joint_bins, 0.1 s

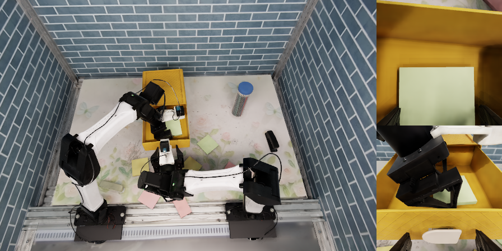R joints 82 95 62 -23 68 53, 209 24 191, 95 6 -32, 7 -100 2, 69. L joints -34 106 94 -59 20 44, 316 23 173, 5 -46 -89, -99 -15 2, 85. Camera -144 -44 986, 50 -2 -87, -3 -100 0

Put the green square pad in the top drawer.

128 128 128 128 128 128 191 128 130 143 106 127 128 248
